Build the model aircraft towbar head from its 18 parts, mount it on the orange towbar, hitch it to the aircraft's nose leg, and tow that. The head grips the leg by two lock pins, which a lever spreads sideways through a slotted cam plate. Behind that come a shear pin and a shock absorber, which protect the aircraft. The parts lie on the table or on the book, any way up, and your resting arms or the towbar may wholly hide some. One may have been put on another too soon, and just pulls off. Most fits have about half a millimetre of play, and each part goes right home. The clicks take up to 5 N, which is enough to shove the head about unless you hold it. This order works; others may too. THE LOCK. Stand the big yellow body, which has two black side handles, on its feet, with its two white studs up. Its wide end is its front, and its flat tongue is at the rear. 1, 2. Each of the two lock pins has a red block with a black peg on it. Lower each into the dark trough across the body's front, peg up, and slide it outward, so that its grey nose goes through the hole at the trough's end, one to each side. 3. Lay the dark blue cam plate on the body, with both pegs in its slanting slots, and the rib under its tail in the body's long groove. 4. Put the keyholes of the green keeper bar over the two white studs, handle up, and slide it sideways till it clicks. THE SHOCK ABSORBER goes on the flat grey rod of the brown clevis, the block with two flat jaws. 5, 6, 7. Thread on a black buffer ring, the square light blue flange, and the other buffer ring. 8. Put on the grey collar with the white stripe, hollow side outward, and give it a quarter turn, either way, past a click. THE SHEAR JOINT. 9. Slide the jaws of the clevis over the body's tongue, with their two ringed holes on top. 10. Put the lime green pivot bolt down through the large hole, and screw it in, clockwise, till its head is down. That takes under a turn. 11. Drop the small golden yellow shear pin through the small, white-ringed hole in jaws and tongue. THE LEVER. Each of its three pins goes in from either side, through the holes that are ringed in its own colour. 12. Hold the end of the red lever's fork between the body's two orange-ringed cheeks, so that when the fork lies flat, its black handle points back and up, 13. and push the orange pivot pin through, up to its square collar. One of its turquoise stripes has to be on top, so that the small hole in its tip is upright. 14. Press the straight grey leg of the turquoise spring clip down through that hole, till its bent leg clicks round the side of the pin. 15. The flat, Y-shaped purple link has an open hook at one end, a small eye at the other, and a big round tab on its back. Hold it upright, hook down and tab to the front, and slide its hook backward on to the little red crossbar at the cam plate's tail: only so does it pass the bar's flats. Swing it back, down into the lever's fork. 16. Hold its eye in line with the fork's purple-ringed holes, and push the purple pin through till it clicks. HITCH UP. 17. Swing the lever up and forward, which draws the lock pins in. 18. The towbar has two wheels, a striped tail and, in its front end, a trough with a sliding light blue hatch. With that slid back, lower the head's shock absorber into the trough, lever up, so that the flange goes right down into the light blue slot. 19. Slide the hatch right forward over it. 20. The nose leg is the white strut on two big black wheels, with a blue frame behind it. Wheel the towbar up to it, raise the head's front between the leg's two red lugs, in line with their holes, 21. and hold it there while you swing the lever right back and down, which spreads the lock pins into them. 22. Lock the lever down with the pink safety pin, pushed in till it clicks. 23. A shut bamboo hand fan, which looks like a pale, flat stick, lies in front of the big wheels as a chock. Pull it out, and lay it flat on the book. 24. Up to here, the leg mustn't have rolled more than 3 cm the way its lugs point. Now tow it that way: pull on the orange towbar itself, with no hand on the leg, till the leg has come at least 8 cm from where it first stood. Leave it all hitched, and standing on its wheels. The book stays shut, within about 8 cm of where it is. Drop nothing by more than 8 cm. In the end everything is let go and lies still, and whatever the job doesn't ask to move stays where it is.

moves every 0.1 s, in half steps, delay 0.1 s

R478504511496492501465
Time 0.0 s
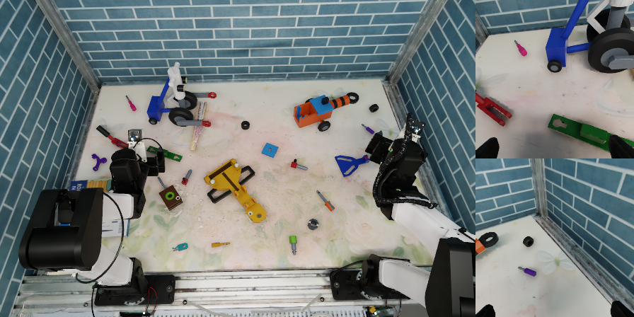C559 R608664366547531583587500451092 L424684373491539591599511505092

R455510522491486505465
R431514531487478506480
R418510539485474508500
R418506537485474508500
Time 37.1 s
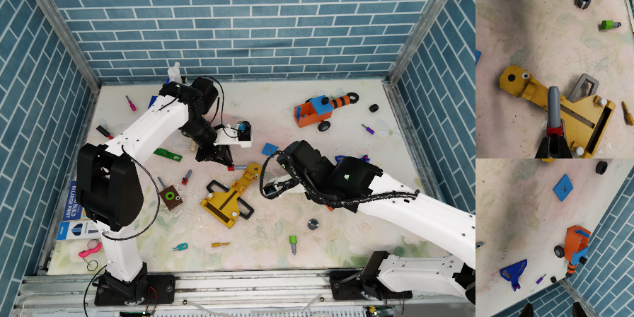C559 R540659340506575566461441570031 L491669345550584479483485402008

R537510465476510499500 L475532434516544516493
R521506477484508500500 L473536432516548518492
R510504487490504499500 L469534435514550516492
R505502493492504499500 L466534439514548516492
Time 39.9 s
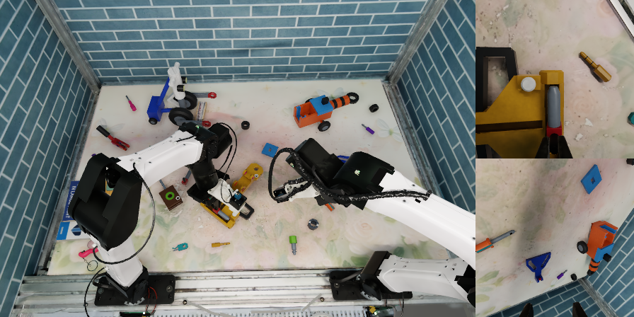C559 R545660335510581557464449578031 L481688323518593469439486422008

L496504501
L494508503
L493512505498502500493
L493514505
L495514505
L495512505
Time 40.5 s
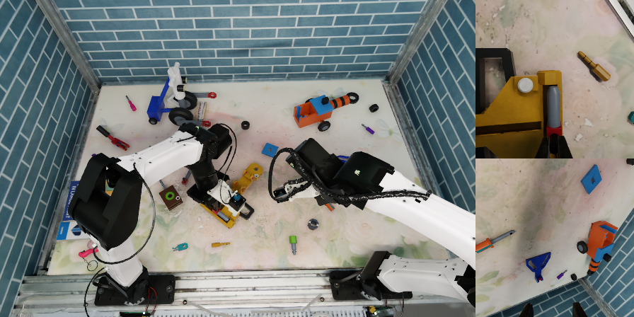C559 R545660335510581557464449578031 L481689323518593469437486424008

L495512505
L495510505
L495510505
L495510505
L495510503
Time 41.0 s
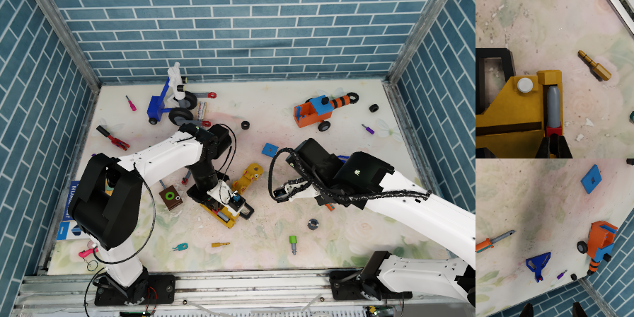C559 R545660335510581557464449578031 L480689324518593469437487423008

L498510502
L500508500
L500506500
hold
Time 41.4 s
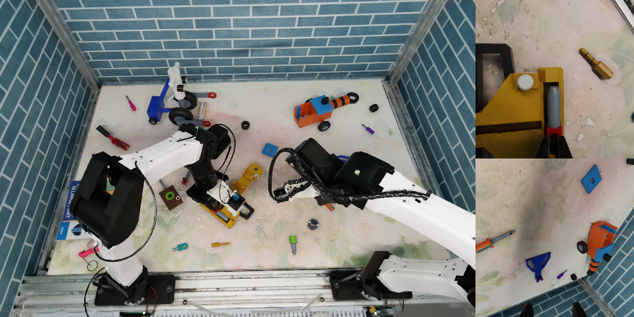C559 R545660335510581557464449578031 L480690324518593468437486423008

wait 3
L500500500498500500493
L500504500
L500508500
L502508502
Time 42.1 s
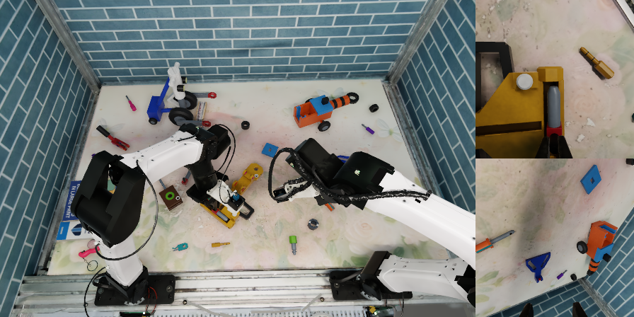C559 R545660335510581557464449578031 L480691324518593468438485423008

L501510504
L507510509502502498493
L514512514506502497493
L516512516507502495493
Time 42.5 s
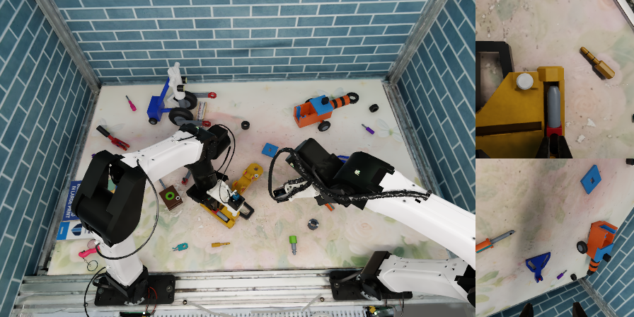C559 R545660335510581557464449578031 L480691324518593468438486423008

L519514521509502493493
L517514521513502492493
L513514522518502488493
L507512511518500486493
L503510506518500486493
L503508506516502490493
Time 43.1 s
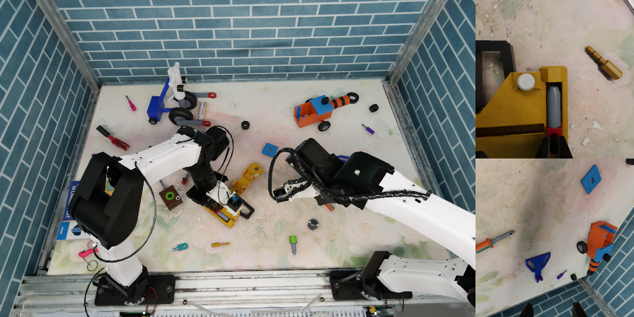C559 R545660335510581557464449578031 L480692324522593472437492423008

L502508502513502492492
L498506500511500491492
L496506497511500491492
L498502498507500493492
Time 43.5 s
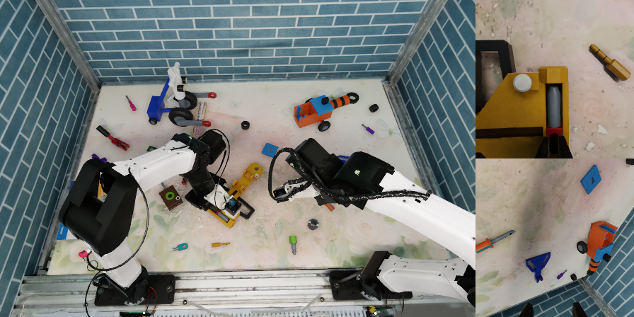C559 R545660335510581557464449578031 L480694324526594477437498422008

L500502498505500495492
hold
hold
hold
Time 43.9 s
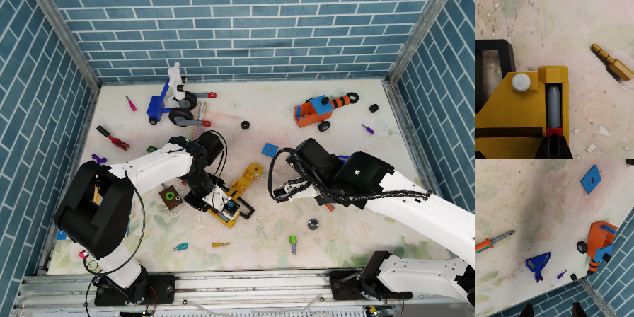C559 R545660335510581557464449578031 L480694324527594478437500422008

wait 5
L512500490
L519500482500502500492
L518500484
L523500481
L523500481
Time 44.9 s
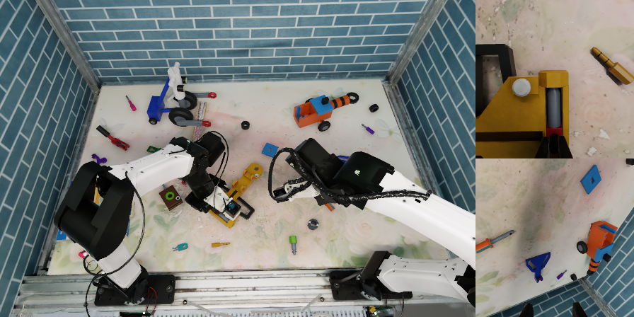C559 R545660335510581557464449578031 L481694323527594478437500423008

L525500479
L519500482
L521500481
L521500481501500496492
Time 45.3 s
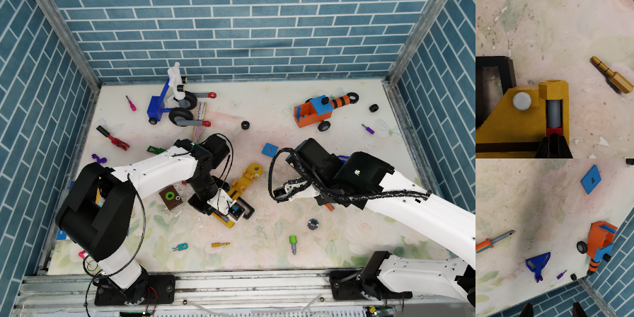C559 R545660335510581557464449578031 L483694321526594478437499423008

L523500479
L523500479
L519500482
L514500488
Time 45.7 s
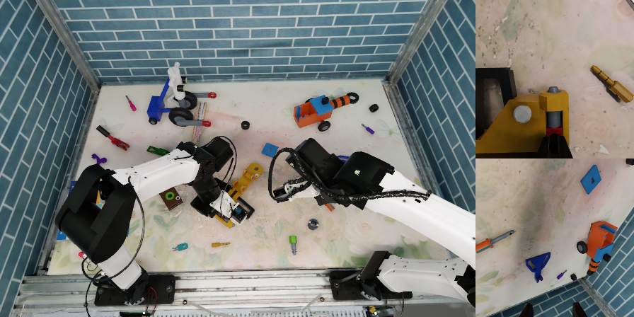C559 R545660335510581557464449578031 L485694320526594478437500423008

L512500490
L512500490
L512500490
L509500491
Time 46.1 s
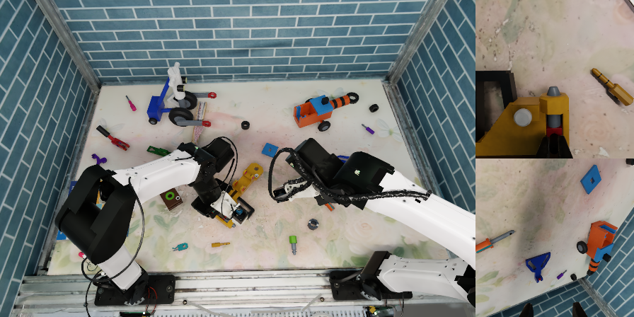C559 R545660335510581557464449578031 L485694320527594479437500422008

L509500491
L509500493
L509500491
L509500491
L509500491
L509500491
L509500491
L509500491
L509500491
L509500491
L509500491
L509500493
L507500493
L507500493
L507500493
L507500493
L507500493
L507500493
L507500493
L507500495
L505500493
L507500495
L505500495
L505500495
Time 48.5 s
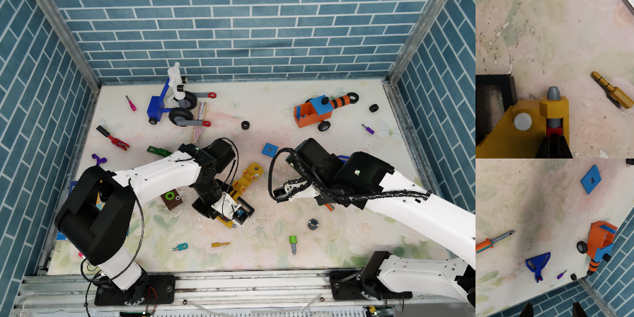C559 R545660336510581557464449578031 L486694319527594479437501422010

L505500495
L505500495
L505500495
L505500495
L505500495
L505500495
L505500495
L505500495
L505500495498502498523
L505500495498502498523
L505500497498502498519
L504496503
L503496505
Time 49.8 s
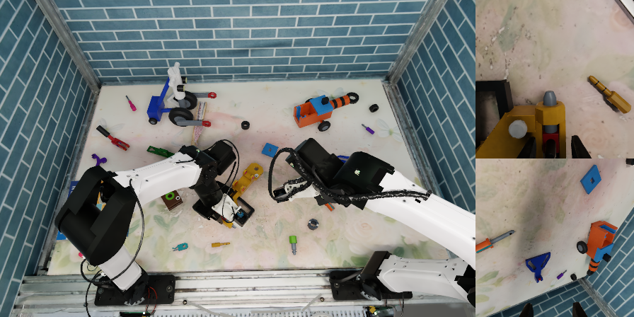C559 R545660336510581557464449578031 L486695318527594477436500423030

L501496504
L501496504
L494476511
L488454516502498502500
